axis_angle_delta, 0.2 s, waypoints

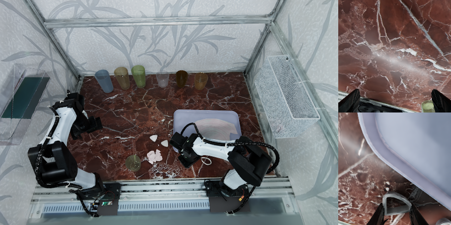R 134 -134 13, -2 -2 -100, 58 -81 0, 33. L 256 352 125, -1 0 -100, 43 -90 0, 94. Camera -132 -36 963, 51 0 -86, -2 -100 -1

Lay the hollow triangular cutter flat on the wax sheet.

right position: 0.0 0.1 1.2; rotation: 0.15 -0.99 0.00 0.2; gripper: 2.2
left position: 0.0 0.0 0.0; gripper: 9.5
